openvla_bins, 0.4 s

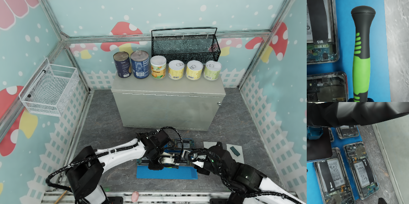R 180 242 737, -48 -5 88, 34 -93 13, 41. L 42 321 817, 34 66 67, -15 74 -65, 10. Camera 908, -3 -62 -78

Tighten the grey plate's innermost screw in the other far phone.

117 130 120 156 119 82 110 126 115 126 122 156 131 0
